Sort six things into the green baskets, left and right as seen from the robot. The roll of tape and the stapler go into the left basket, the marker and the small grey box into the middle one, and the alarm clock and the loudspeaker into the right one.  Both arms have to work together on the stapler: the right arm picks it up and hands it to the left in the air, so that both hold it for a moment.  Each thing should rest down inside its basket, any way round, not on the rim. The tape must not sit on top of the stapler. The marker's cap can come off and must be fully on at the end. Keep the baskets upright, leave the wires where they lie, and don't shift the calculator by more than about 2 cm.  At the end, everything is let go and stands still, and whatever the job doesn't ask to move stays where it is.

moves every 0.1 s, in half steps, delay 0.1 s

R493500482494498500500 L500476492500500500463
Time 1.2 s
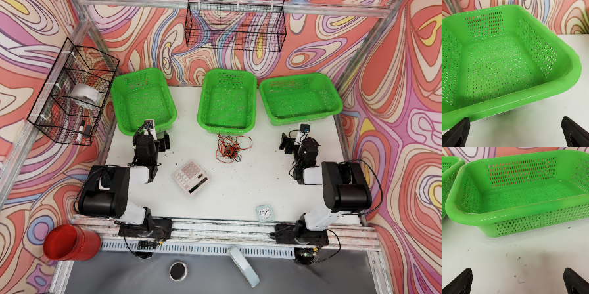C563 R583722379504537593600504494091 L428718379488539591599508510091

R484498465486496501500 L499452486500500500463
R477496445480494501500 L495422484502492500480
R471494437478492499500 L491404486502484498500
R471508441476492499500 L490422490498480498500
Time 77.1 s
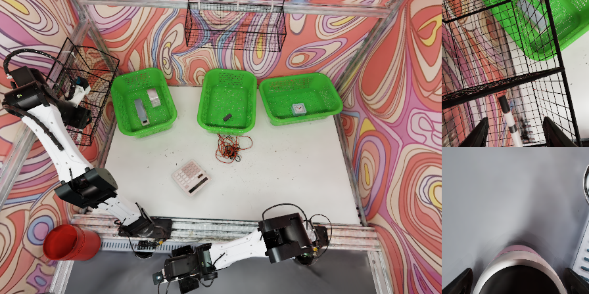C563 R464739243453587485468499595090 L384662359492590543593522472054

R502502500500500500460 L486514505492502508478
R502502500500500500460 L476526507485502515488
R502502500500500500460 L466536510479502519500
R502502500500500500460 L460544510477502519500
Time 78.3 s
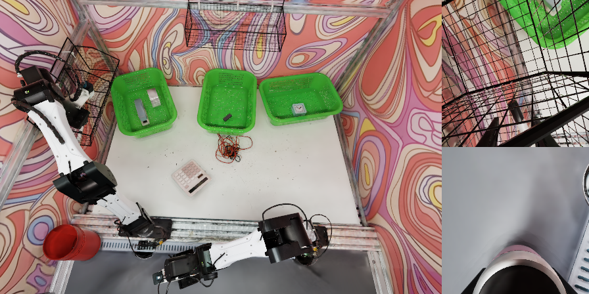C563 R464739243453587485468499595060 L378669361483592534590529467032

L484530507492500502500
L484528507494500502500
L486524507494500502500
L486522505494498502500
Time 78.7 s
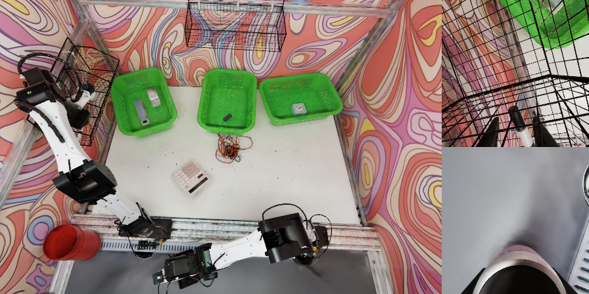C563 R463739243453587485468499595060 L378672362483593533589529466032

L488514503494498504500
L488514503494498502500
L490514500494498502500
L490514500494498502500
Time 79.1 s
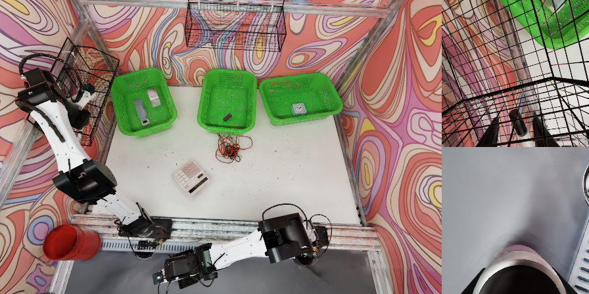C563 R463739243453587485468499595060 L377673362482593533589529466032

L492514500494498502500
L494512500
L496510502
L498508500
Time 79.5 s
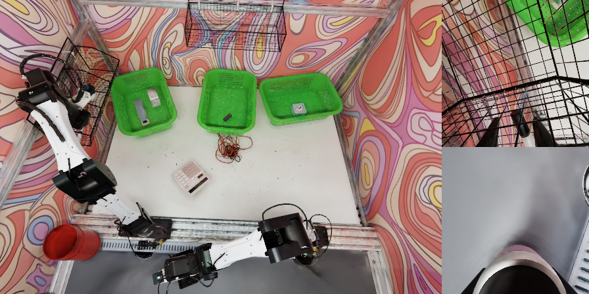C563 R463739243453587485468499595060 L376674362481593531589530466032

hold
hold
hold
hold
L502498500502500500468
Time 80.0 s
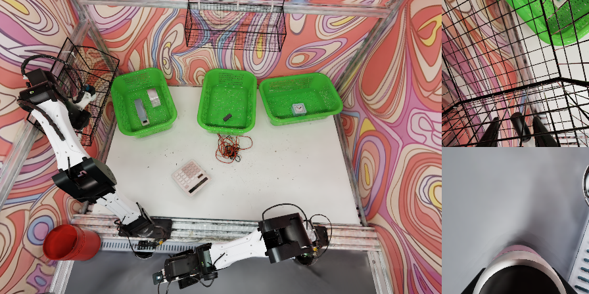C563 R463739243453587485468499595060 L376675362481593530589529466032

L502498500502500500468
L502498498500500498486
R504502500 L504500496498500498489
L504500496498500498489
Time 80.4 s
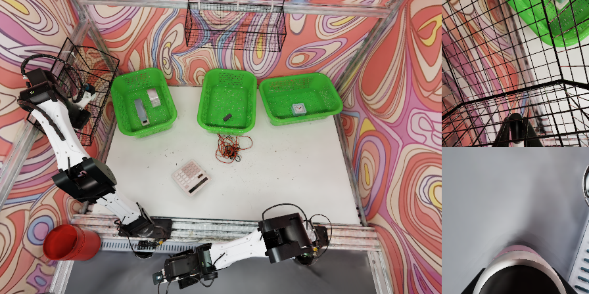C563 R463739243453587485468499595060 L376674363480593531589530466012

L504500496498500498489
L504500496
L504500496
L504498496
L502498496
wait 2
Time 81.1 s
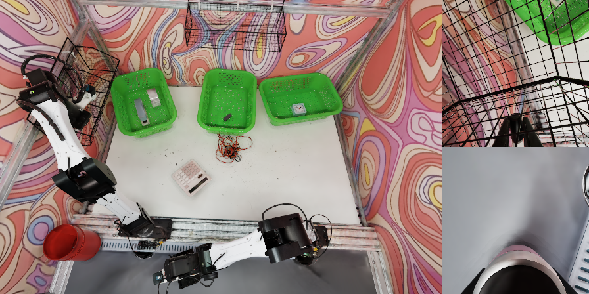C563 R463739243453587485468499595060 L377674362481594530589529465012

L496498506
L496498506
L496498506
L496498506
L496498506
L496498506
L496498506
L496498504
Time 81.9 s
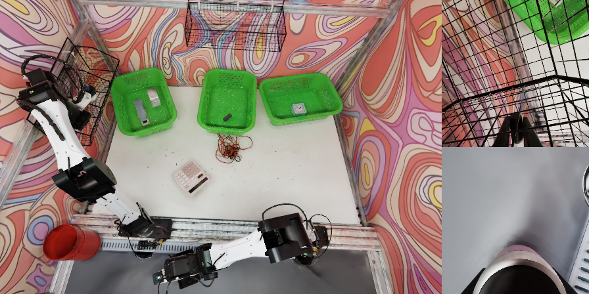C563 R463739243453587485468499595060 L377674362482594529589529465012

L498500504
hold
hold
hold
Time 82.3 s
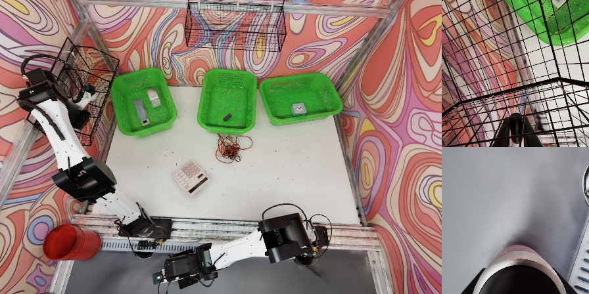C563 R463739243453587485468499595060 L376674362481593530589529465012

hold
R504502502
R504472502 L504490496
R504442502 L506482492
R504442502 L506482492
R509420512500502500490 L516470491508500494490
R505398520498506506490 L526462493514498489490
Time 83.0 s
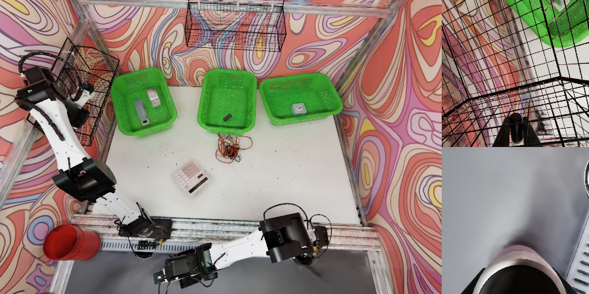C563 R466738244456589486468499595060 L376672363480593532589531466012

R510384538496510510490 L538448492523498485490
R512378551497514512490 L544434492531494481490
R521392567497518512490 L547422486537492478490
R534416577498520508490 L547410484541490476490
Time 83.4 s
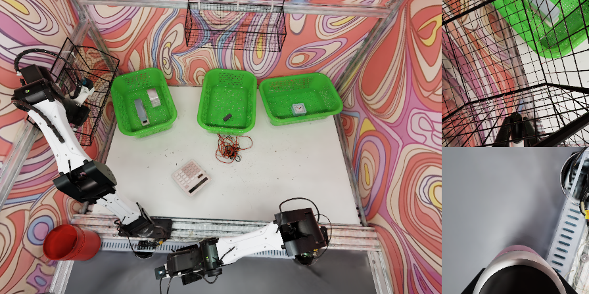C563 R468727248454588487472499596060 L380667364487590541591527468012

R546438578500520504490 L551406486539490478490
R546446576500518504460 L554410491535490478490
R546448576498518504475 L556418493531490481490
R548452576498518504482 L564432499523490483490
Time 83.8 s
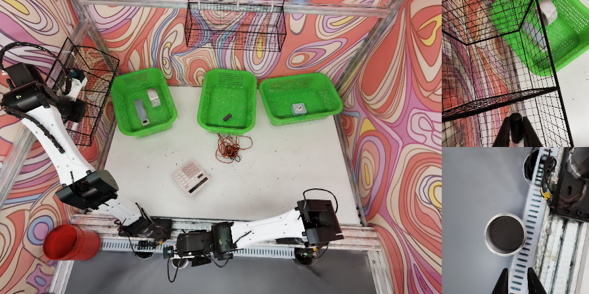C563 R474719260451587492482499598012 L385655364492582556594525477012

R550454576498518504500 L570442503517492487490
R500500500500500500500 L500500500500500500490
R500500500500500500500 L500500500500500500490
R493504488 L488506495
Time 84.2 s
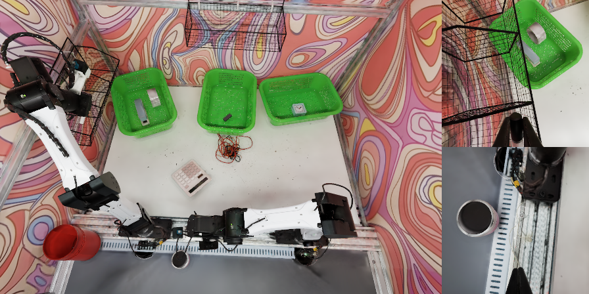C563 R479717270450587496491499600000 L392649366495578562595522479012

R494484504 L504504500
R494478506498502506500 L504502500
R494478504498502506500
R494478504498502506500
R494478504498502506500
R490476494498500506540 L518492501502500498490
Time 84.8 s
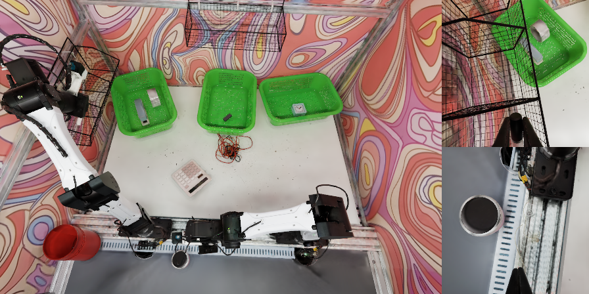C563 R479719268452588496489499599000 L390650365495579562596522480012

R483472481498500506540 L532480503504498496490
R476470465498500506540 L554472503508494494490
R470466453498500504540 L566466503510490492490
R472472449500498502540 L568468499508486492490
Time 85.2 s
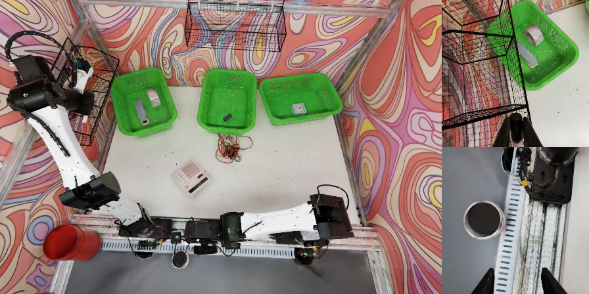C563 R478716266449586495490500600056 L397649367498578562595520478012

R478486457500500498525 L558470495508484494490
R486500467502502494508 L544476494506484496490
R493506480502502492500 L522482493506484496490
R493504482502502494500 L514484495506486498490
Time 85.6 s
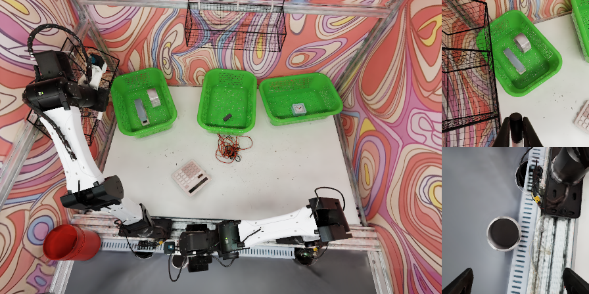C563 R474713259447585494489501599089 L408646369500578563596517480012

R493502484 L512486495506486498490
R491500480 L516484495506488500490
R491500480 L516484495506490500490
R491500482 L512484495506490500490
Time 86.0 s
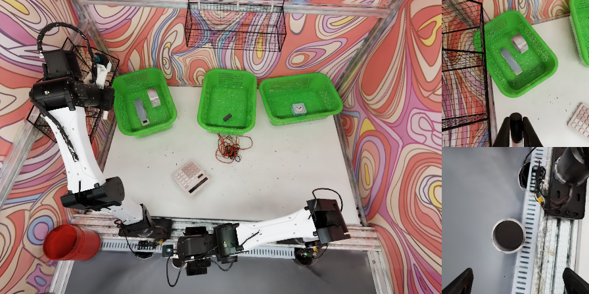C563 R473712257448585494490501599089 L412647369500578563597515482012

R491502484 L510484496506490500490
R491502484 L510484496506492500490
R493504486 L508484496506492500490
R495504488 L502482494506492502490
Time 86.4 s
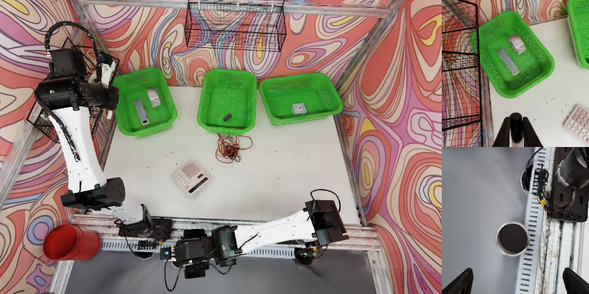C563 R472712256448585494490501600089 L414647370500578562598514483012

R498504492 L498482494506492502490
R496504494 L496482492508492502490
R496504494 L494482492508494502490
R496504494 L494482492508494502490
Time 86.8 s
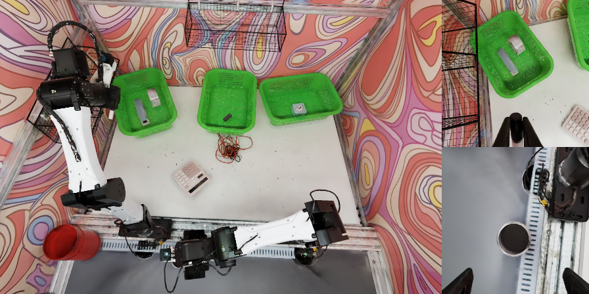C563 R472712255448585494490501600089 L415647370499578562598514484012

R498504494 L496482494506494502490
R500504498 L496486494506496502490
L496490496
L498494500
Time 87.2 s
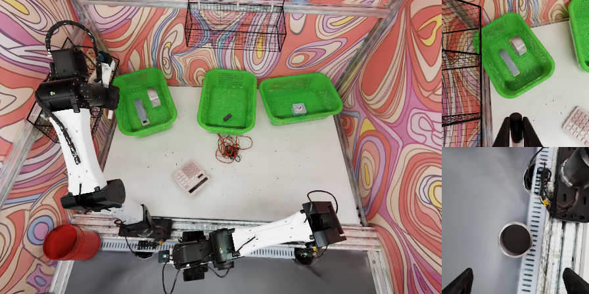C563 R472712254449586495490500599089 L415645369498577564598514486012

hold
L498504502
L498506502
L500506502
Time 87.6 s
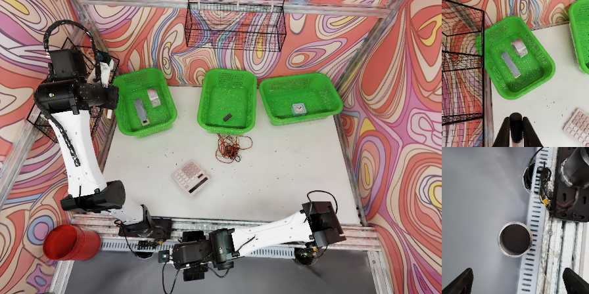C563 R472712255450586495490500599089 L415644369497576565598515487012

L500504502
hold
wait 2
R494528496
R486558495500498498500
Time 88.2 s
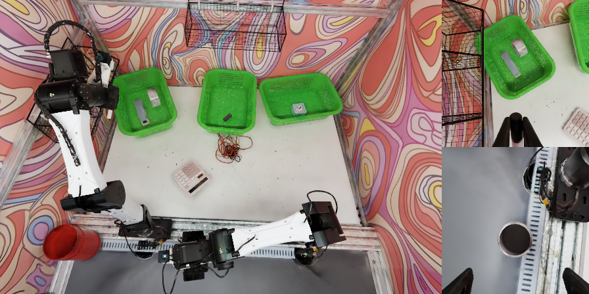C563 R472712255450586495490500599089 L415644369497576565598515487012

R482584491
R490578492
R492574494500498498500
R486560493
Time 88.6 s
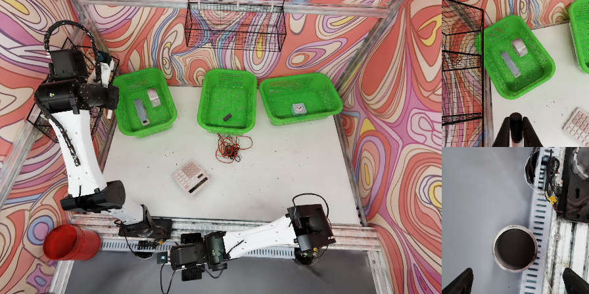C563 R470723254452588496490500600089 L415644369497576565598515487012

R484554491
R488556493
R492550494
R492542494
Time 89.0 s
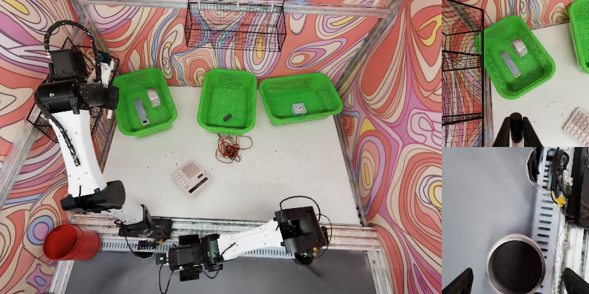C563 R467730254452587496490499600089 L415644369497576565598515487012

R496536494
R500534496
R504528496
R506528496
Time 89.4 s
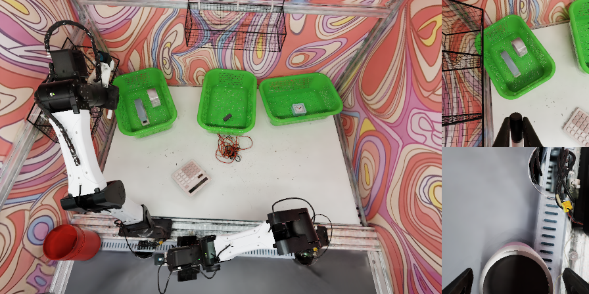C563 R464734253451587495490500600089 L415645369497576565598515487011

R506528498
R506532498
R506534498
R508528498
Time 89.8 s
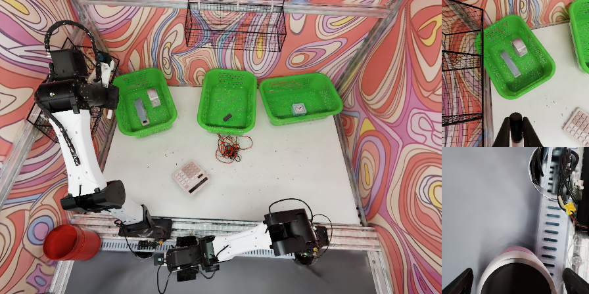C563 R463736253450587495490500600089 L415645369497576565598515487011

R510522498
R510516498
R510516498
R512516497
